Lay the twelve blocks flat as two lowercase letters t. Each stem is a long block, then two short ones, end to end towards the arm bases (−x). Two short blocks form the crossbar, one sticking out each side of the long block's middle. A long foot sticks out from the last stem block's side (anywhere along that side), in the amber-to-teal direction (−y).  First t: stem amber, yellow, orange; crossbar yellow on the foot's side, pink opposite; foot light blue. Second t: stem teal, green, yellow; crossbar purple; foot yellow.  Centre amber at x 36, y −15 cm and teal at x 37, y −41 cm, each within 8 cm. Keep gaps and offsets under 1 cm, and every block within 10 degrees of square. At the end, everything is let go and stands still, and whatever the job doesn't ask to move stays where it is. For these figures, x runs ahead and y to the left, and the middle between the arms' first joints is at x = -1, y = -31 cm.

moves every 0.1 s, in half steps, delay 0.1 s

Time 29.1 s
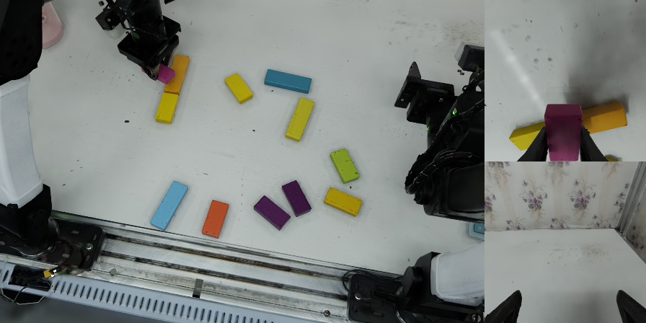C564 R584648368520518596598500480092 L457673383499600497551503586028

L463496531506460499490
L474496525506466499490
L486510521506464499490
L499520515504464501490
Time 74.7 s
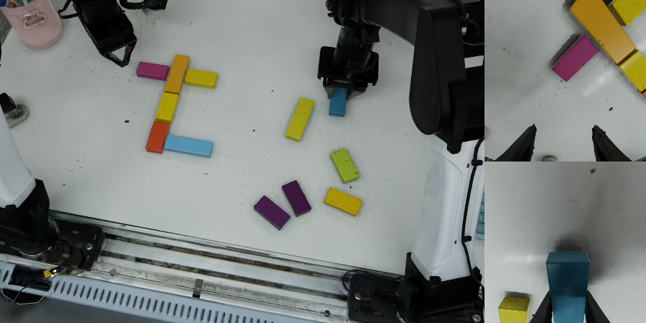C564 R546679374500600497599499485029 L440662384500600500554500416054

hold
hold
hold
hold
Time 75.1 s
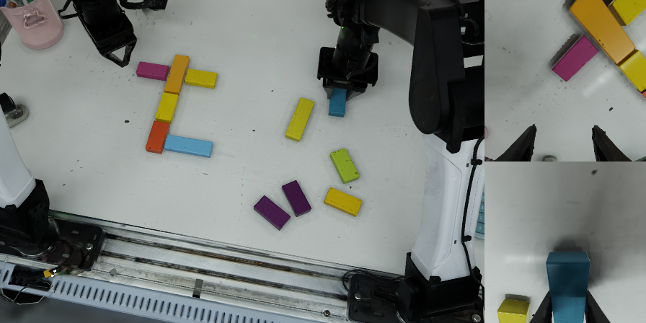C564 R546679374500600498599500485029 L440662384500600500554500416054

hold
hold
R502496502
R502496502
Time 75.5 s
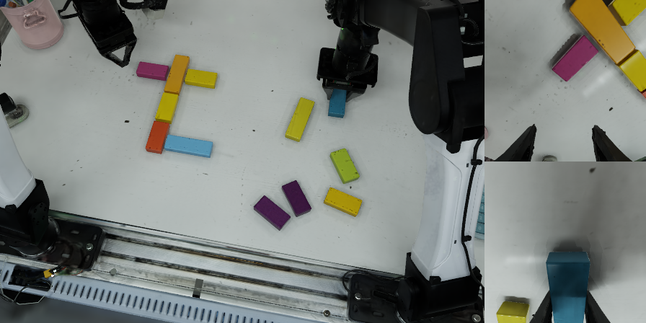C564 R546680374500600498599500483029 L440662384500600500554500416054

R502496502
R500494502
R500494502
R500494500
R500494502
R500494502
R500496500
R500496502
R500496500
R500496500
R500496500
R500496502
R500496500
R500496502
R500496500
R500496500500500500526
R500498500500500500526
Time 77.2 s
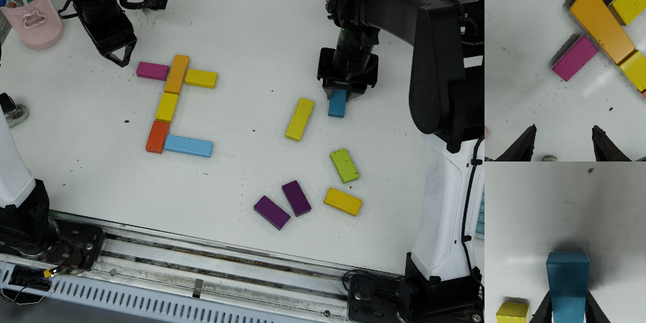C564 R546680374500600498599500483033 L440662384500600500554500416054

R500488500500500500518
R500480500
R500460502500490500500
R499444504500482500500
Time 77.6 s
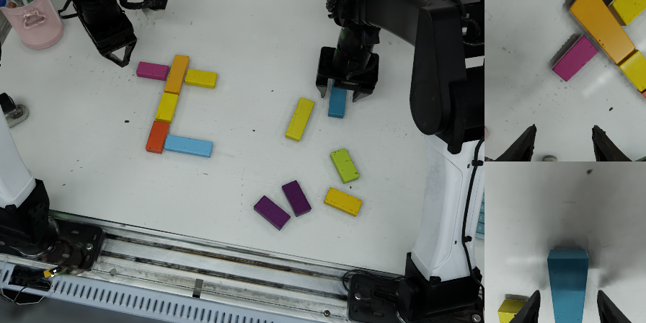C564 R546678373500600498599499483054 L440662384500600500554500416054

R498442490502474500500
R498450470502470500500
R498466437498468500500
R496482415496470499500
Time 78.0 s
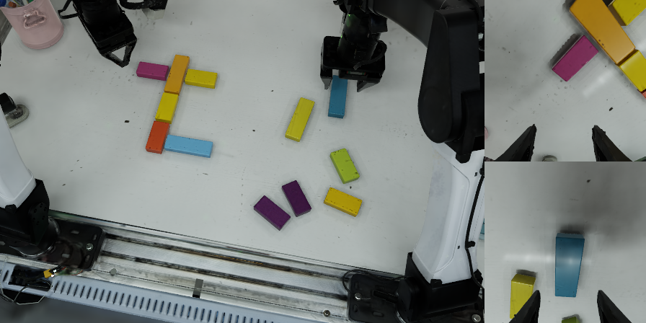C564 R547670372500600501600500492054 L440662384500600500554500416054

R493494420494472499500
R485498423496472499500
R486500425500472500500
R487502429500474500500
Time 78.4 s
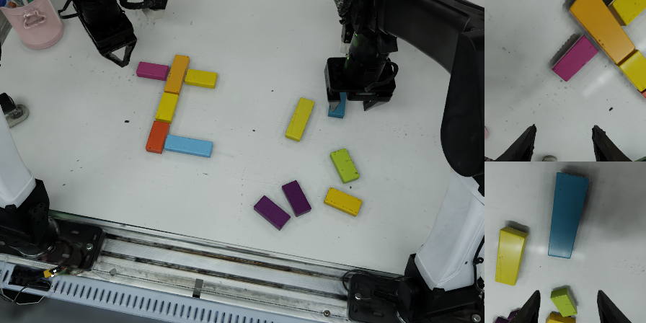C564 R547667358500600498600500503054 L440662384500600500554500416054

R486504427500474502500
R486506436502476502500
R486510436500476502500
R488508458500482502500
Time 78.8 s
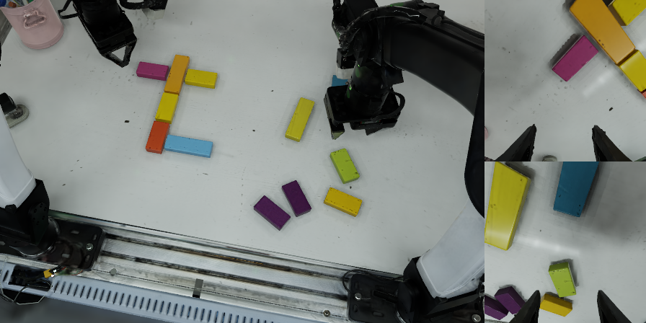C564 R547666343501600497599500515054 L440662384500600500554500416054

R488512472502482502500
R487518476500480502500
R488520470500480500500
R489518476500480502500
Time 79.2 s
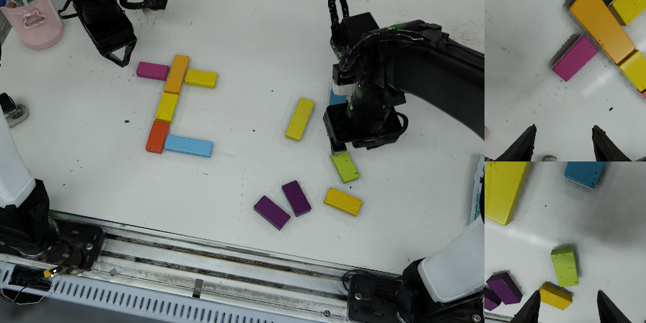C564 R546668338501600498598500521054 L440662384500600500554500416054

R489512486500484502500
R493514497500486502500
R493518503500484502500
R497522505498482500500
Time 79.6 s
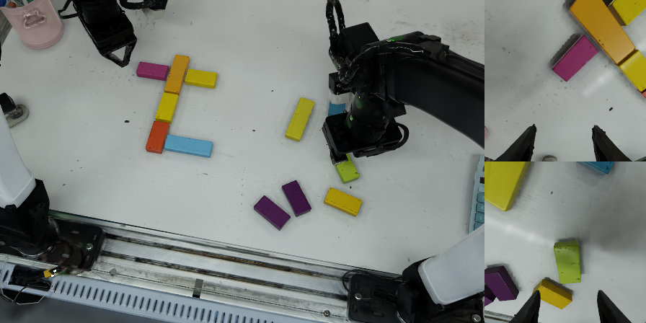C564 R546668337501600499597500526054 L440662384500600500554500416054

R499526504498482500500
R501528506498482500500
R500526502496486501500
R500522502494490499500
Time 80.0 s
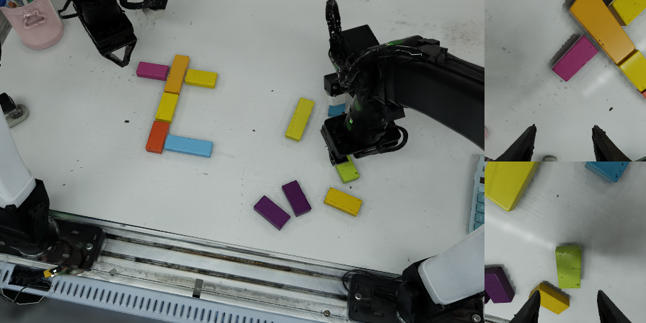C564 R546670337500600501595500532054 L440662384500600500554500416054

R498520500494494499500
R500520500494496499500
R498518500494496499500
R498518500494496499500
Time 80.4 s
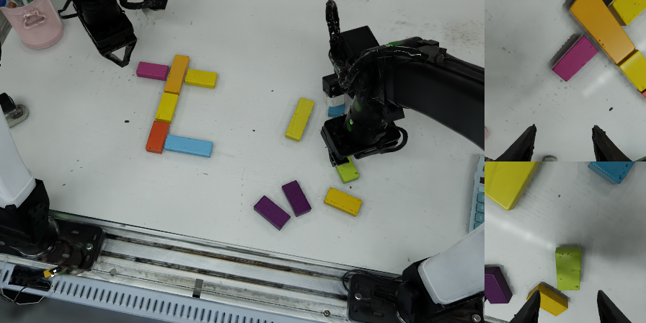C564 R546671337500600500594500535054 L440662384500600500554500416054

R498514500
R498506502
hold
hold
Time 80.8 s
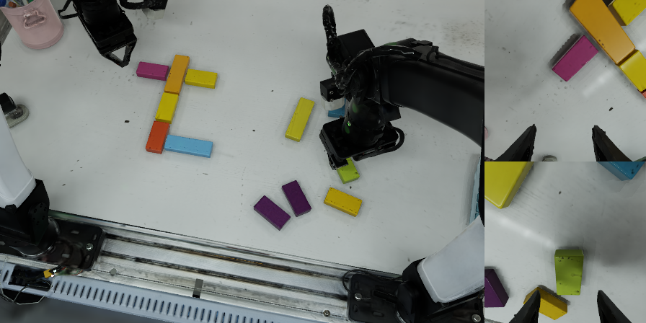C564 R546673337501600498593500536054 L440662384500600500554500416054

hold
hold
R498510502
R498520502
R498526500
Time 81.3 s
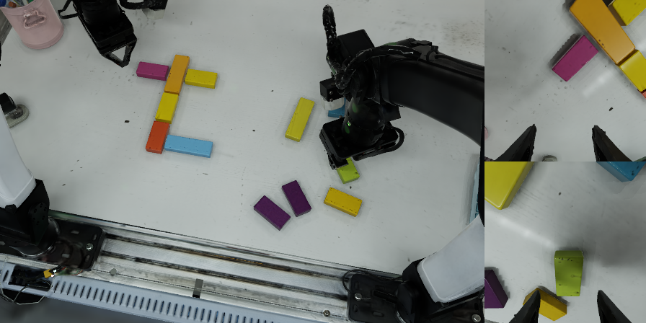C564 R546673338501600498593500536054 L440662384500600500554500416054

R501526496
R502522491
R502520491
R502522491
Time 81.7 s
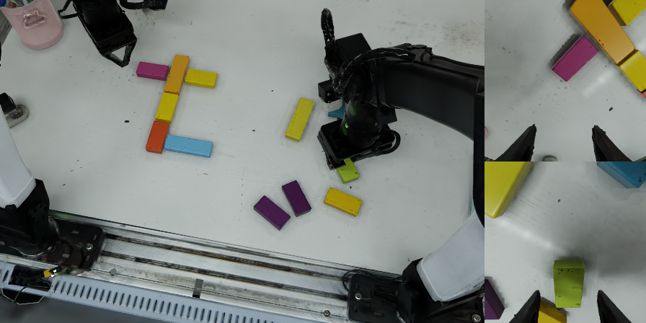C564 R546676338501600499593500536054 L440662384500600500554500416054

R502526489
R502526489
R502520489
R502514491
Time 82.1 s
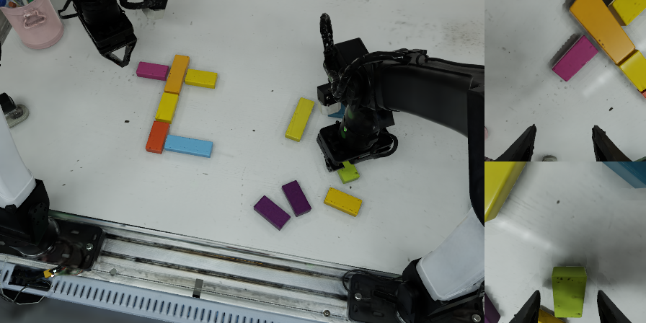C564 R545678339501600499593500536054 L440662384500600500554500416054

R502510491
R502508489
R504508487
R504508487
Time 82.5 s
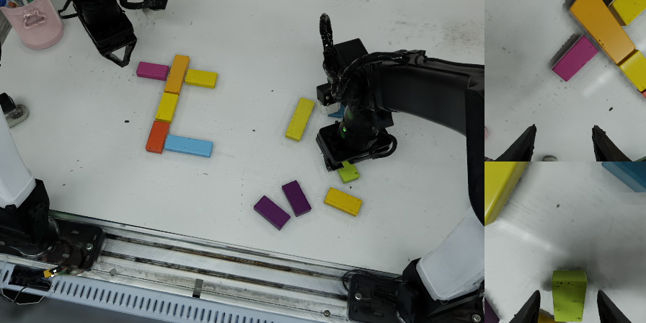C564 R545679339500600499593500536054 L440662384500600500554500416054

R504508487
R503504493
hold
hold
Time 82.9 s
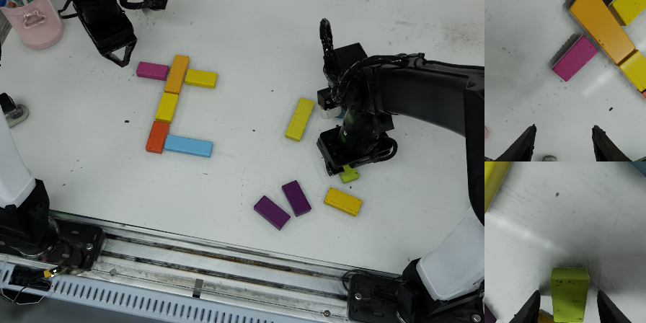C564 R546680337501600498593500536054 L440662384500600500554500416054

hold
R498500500500502502464
R500500500500502502464
R500500500500502502481
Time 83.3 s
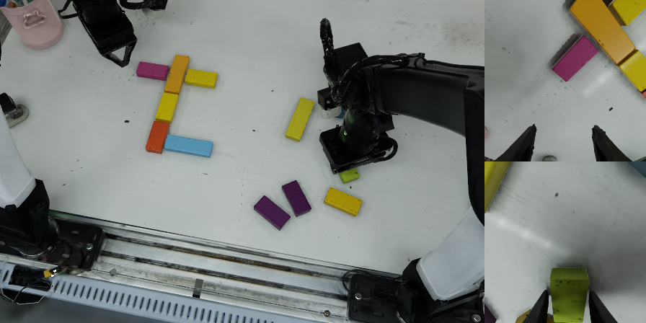C564 R546680337501600498593500536033 L440662384500600500554500416054

R498500498500500500490
R498490498500500500490
R498480500502500500490
R500458500502516500490
R498434502502532500490
R492426534504544501490
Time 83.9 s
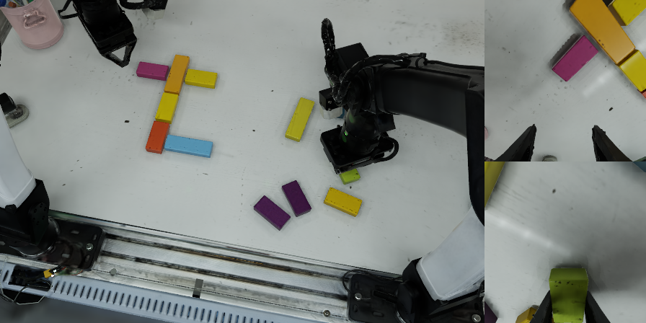C564 R546678336501600496595500531029 L440662384500600500554500416054

R484432566504550501490
R487454558502538500490
R488486553498536498490
R490504545494534499490
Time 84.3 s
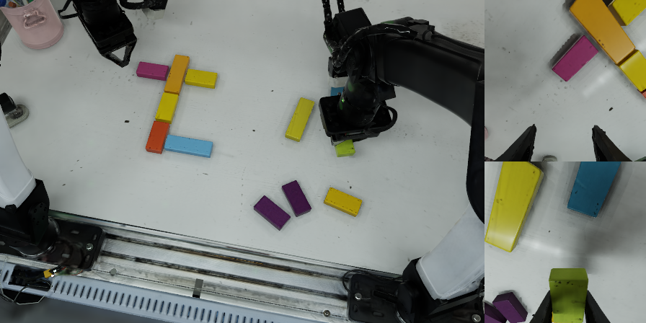C564 R544670346499600501599500514029 L440662384500600500554500416054

R490508553496534499490
R489502551500528500490
R493506536502530500490
R494512523502532500490
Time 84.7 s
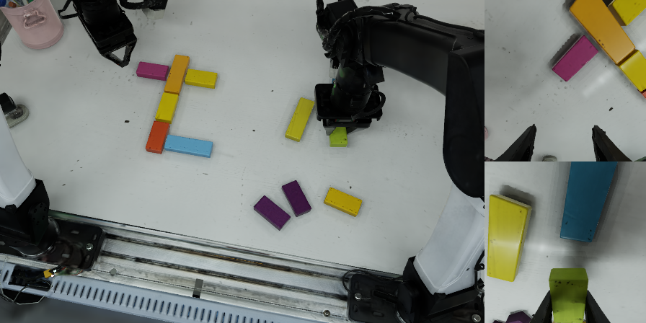C564 R543673352501600497600499500029 L440662384500600500554500416054

R495518517502532500490
R497514519504528501490
R499512516504518501490
R501512516504512501490
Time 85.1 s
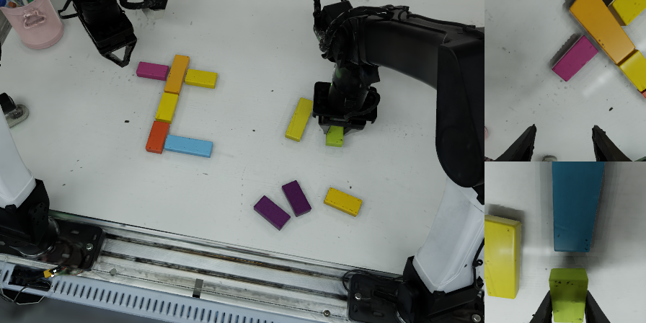C564 R542675353501600497599499487029 L440662384500600500554500416054

R504518511502506500490
R503518507
R505516505
R505514505
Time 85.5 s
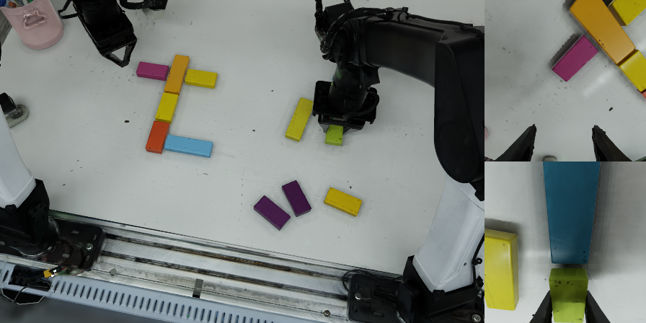C564 R543678355500600498599500484029 L440662384500600500554500416054

R505510505
R503508504
R501504504
R500504502
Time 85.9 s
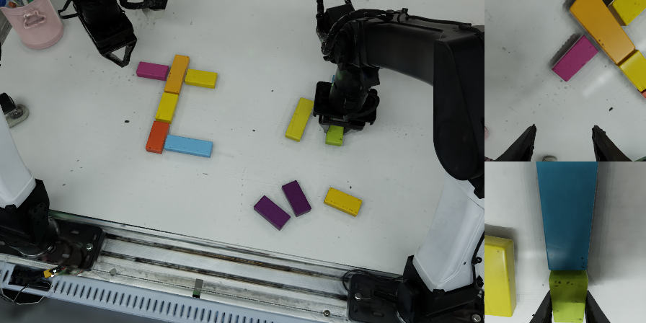C564 R543678355500600499599500483029 L440662384500600500554500416054

hold
hold
hold
hold
hold
